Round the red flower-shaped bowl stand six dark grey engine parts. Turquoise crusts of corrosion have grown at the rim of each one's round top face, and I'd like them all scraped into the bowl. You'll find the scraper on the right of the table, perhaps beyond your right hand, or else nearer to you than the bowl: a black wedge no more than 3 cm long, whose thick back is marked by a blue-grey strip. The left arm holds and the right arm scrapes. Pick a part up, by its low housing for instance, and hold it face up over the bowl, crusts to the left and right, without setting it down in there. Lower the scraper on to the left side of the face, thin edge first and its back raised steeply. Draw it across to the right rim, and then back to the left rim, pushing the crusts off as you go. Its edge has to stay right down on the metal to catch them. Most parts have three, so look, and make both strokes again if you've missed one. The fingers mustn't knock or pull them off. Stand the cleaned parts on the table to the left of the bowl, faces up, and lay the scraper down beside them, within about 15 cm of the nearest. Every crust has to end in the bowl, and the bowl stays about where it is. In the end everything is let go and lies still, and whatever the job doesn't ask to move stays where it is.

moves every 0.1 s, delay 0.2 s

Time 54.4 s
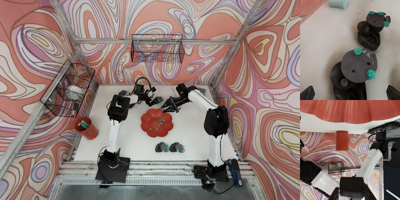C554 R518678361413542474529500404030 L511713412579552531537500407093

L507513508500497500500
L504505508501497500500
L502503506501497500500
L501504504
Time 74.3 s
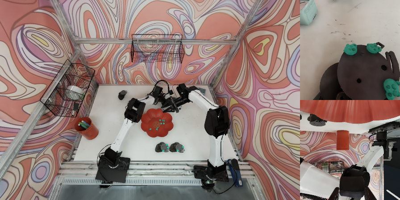C554 R519678361413541475528501404030 L546722413582553520524500403056

L509423502509504492490
L508400500508505492490
L508378497508506492490
L506353497514509489490
L503339495519511486490
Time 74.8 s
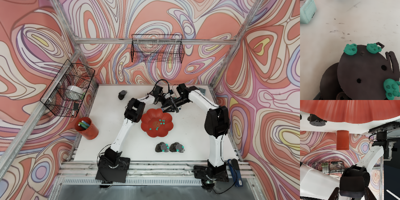C554 R519678361413541475528501404030 L546720413581556518524497403056

L482365478516513487490
L462400462512514490490
L442439449506514494490
L434464449504513495490
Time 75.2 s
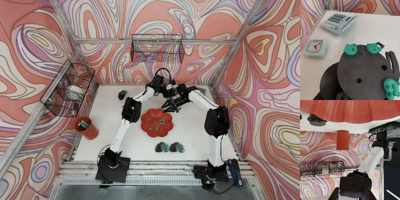C554 R519678361413541475528501404030 L546690411585549517518503402056

L434474448504513495490
L438473446504515493490
L442465444506515491490
L444460444507515489490
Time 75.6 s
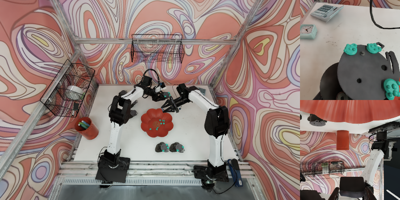C554 R519678361413541475528501404030 L524690398585553509512497401056

L447462447508512489490
L451467451509509490490
L479487443505508492490
L507504434501509495490
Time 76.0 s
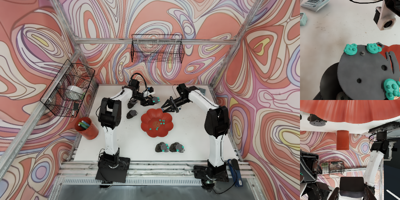C554 R519678361413541475528501404030 L505689387585552503506496400056

L526512434499510496490
L533512442499509497490
L521498469503504496490
L510485490505501495490
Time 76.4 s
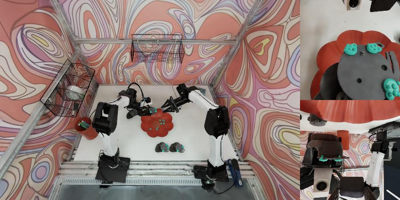C554 R519678361413541475528501404030 L501698366584554493498490400056

L503476504507499494490
L501474504507499494490
L501474501506500494490
L501475500505500494490
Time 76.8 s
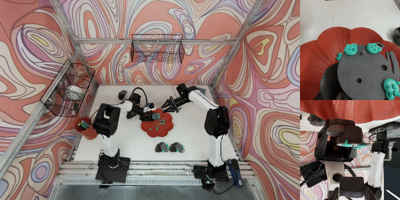C554 R519678361413541475528501404030 L505702360583555491496489401056

L501478499504501494490
L501485498502501495490
L501493496499501496490
L501497496499501497490
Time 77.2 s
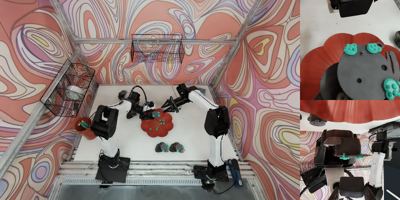C554 R519678361413541475528501404030 L505697361584553494497495400056

L501499497
L500499498
hold
hold
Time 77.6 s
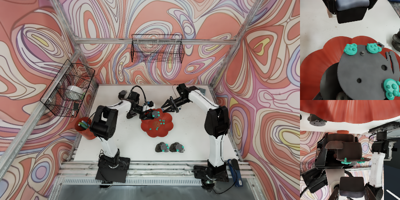C554 R519678361413541475528501404030 L505696361586551493496494400056

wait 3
R492495496500499500490
R485490493499497499490
R474491489500495500490
R467494487501493500490
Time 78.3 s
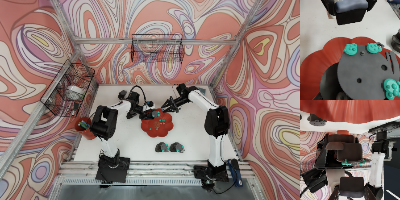C554 R519678361413541475528501404030 L505695361586551493496494400056

R471511488499494499490
R476521493499495499490
R486531499498498498490
R493538503497500498490
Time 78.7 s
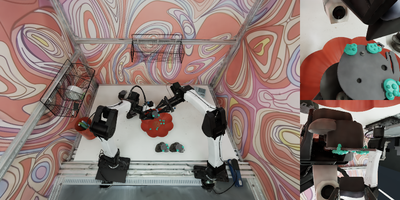C554 R509673355414541469536504407030 L505695361586551493496494400056

R500540502496501497490
R503541502495501497490
R510533505496502497490
R518525509497504497490
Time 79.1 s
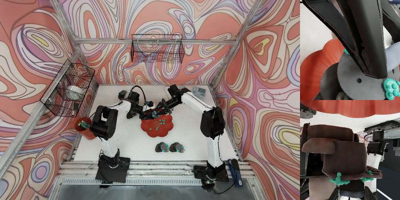C554 R506679355415541467537504407030 L505695361586551493496494400056

R525522511497505497490
R531522513497507495490
R534517511497507494490
R536513508496507492490 L501498499
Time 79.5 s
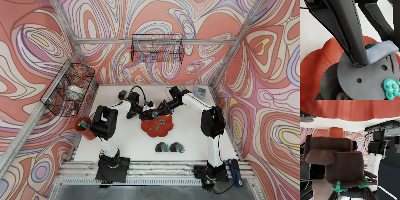C554 R509682356413537468535502406030 L505696361586551494496494400056

R530495509499506491490 L501498499
R522477508501505492490 L501498499
R497474498503499495490
R478477488505494498490
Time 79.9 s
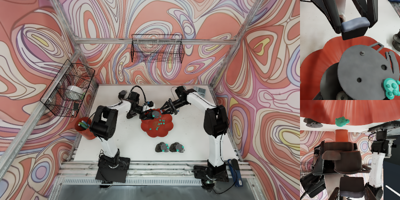C554 R518682361411538474528499404030 L505696361586551494496494400056

R474497483502493497490
R476514483500494496490
R485525491499497496490
R491533498499499496490
